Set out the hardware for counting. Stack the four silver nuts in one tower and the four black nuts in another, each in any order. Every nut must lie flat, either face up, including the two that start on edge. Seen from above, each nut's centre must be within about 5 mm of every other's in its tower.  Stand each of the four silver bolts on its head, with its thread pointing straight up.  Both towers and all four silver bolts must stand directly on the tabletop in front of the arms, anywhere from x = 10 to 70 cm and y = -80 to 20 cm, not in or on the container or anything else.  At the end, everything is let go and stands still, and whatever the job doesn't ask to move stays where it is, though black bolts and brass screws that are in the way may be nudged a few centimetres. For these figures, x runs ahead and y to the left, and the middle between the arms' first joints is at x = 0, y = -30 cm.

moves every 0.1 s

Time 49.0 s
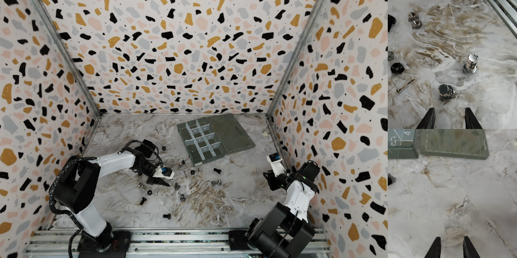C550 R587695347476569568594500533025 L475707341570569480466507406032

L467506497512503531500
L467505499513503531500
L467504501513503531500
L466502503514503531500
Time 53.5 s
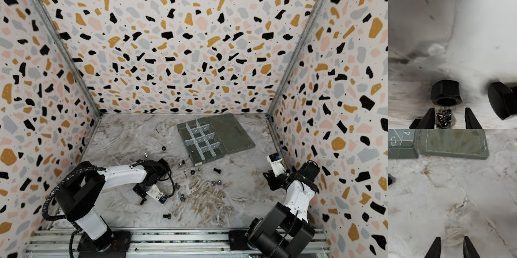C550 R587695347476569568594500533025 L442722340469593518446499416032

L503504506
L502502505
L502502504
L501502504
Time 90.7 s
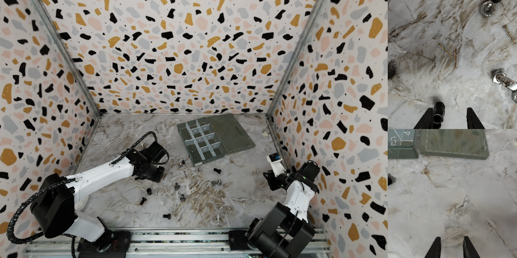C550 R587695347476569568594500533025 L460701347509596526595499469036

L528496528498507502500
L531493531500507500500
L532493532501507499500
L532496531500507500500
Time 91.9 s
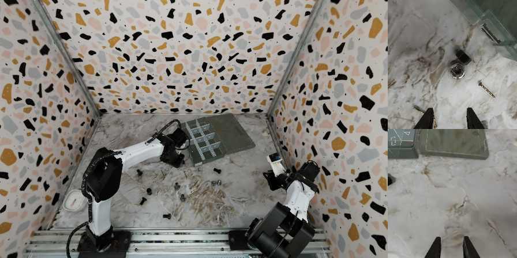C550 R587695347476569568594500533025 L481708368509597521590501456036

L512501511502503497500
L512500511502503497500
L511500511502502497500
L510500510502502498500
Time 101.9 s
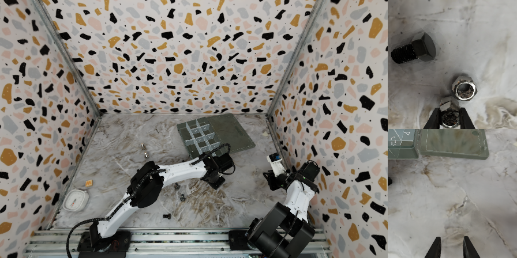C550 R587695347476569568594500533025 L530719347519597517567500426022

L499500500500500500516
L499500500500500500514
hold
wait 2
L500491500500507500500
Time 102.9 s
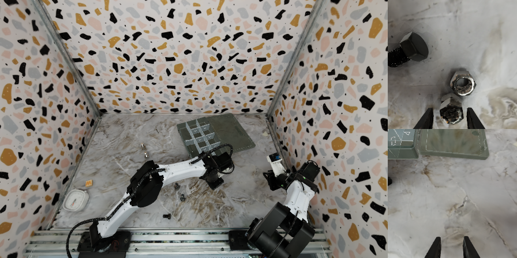C550 R587695347476569568594500533025 L529719347518597514555502416036

L507468501500527497500
L510472500500527497500
L509479498499525498500
L508488496498521499500
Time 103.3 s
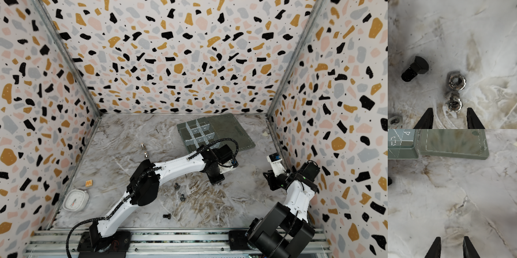C550 R587695347476569568594500533025 L532710348526596511531503405036

L506498496497520501500
L505503496497519502500
L507502497497519501500
L504499497497514500500
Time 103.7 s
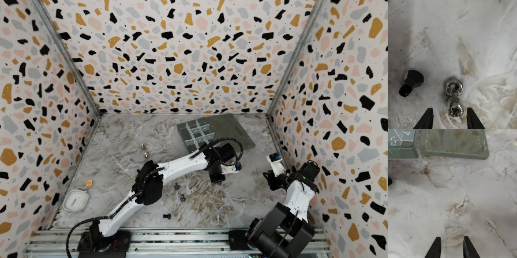C550 R587695347476569568594500533025 L535711348526596506513503401036

L501497496497509500500
L499497496497505500500
L500496497497502499500
L502496498497501499500
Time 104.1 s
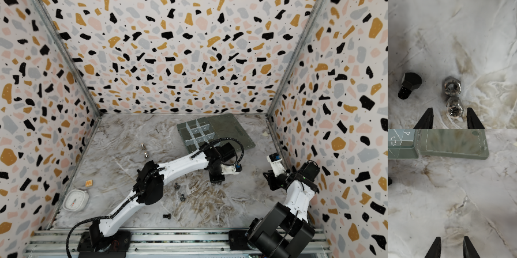C550 R587695347476569568594500533025 L534711348525597504508503400036

L502497498497501499500
L501497498
L499500498
hold
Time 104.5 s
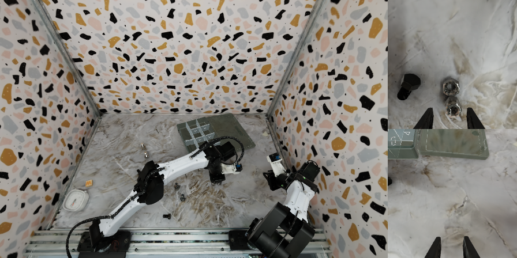C550 R587695347476569568594500533025 L534710347525597502507500400036

hold
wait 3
L503509500500499499500
L505516500500498499500
L506522499
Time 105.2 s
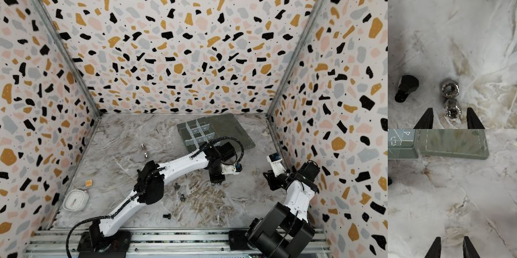C550 R587695347476569568594500533025 L535712347526597502507500400036

L505523499500497500500
L506520499500497500500
L505517499500497500500
L504515499
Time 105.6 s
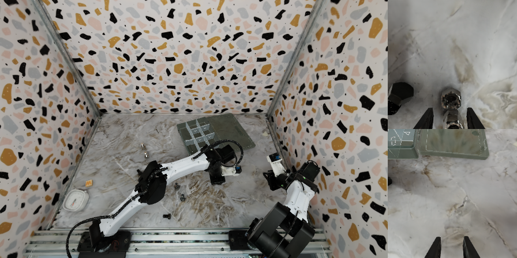C550 R587695347476569568594500533025 L536717348526597502509499400036

L503514499
L503515499
L502516498
L502515498
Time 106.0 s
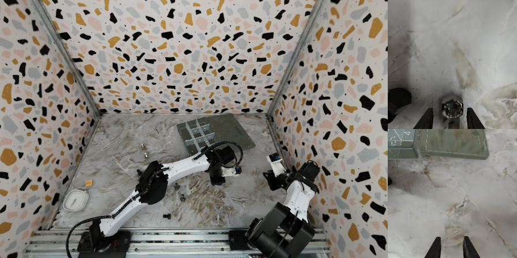C550 R587695347476569568594500533025 L536720348526597502509499400036

L501512497
L502508498
L501507498
L501506497
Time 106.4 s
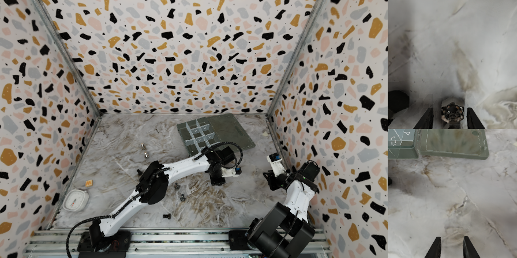C550 R587695347476569568594500533025 L536721348526597502509499400036

L501506497
L500505497
L501504498
L501502498
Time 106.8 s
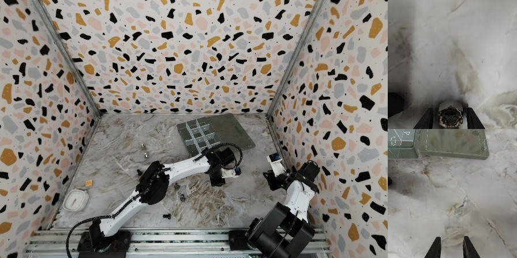C550 R587695347476569568594500533025 L536722348526597502510499401036

hold
hold
hold
hold
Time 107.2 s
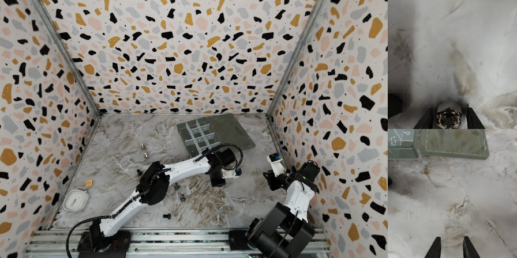C550 R587695347476569568594500533025 L537722347526597502510500401036

hold
L499500501500499500464
L499500500500499500464
L499500500500500500479
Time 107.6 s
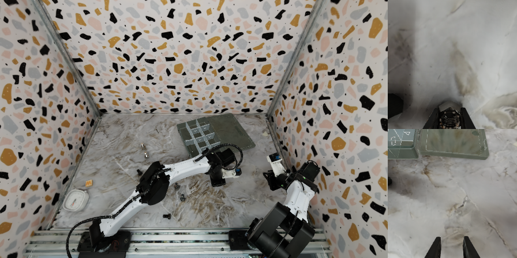C550 R587695347476569568594500533025 L537722348526597503511500401023

L499500500500500500479
L499500500500500500479
L499476500500495500490
L498453500500490500490
L490435499500483500490
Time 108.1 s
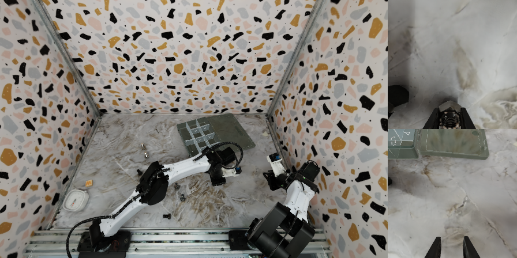C550 R587695347476569568594500533025 L536717348525597504516500401023

L484427498501477499490
L478457494499480501490
L482475495500485500490
L488490497501490498490
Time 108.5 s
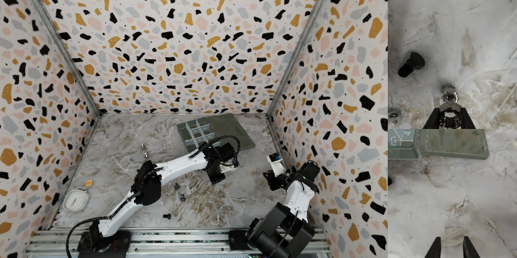C550 R587695347476569568594500533025 L530710347520598506533499406023

L497496500502493496490
L503492503503495494490
L507484505505496493490
L508478506505496492490
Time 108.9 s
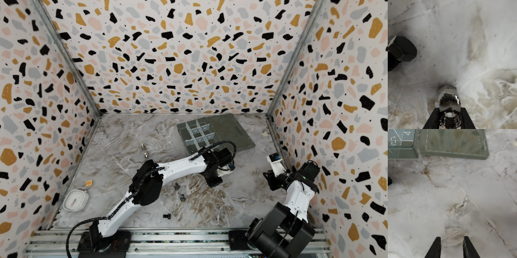C550 R587695347476569568594500533025 L528717346517598506538499407023

L507477505505497492490
L505480504504497493490
L504482503504498494490
L505482503503498495490
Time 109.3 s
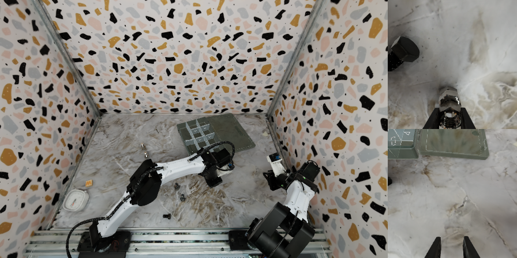C550 R587695347476569568594500533025 L528717346520598508540499408023

L505482503503499495490
L505482503503499496490
L504482503503500496490
L504481502503500496490
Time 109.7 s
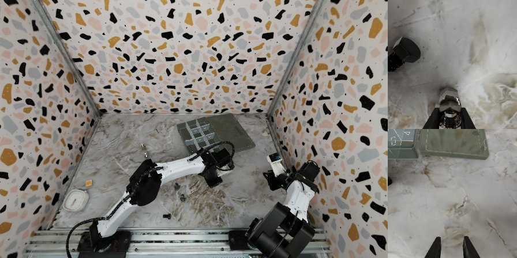C550 R587695347476569568594500533025 L528717346520598508541499409023

L504482502503500496490
L504482502502500496490
L504484502502500497490
L503488501
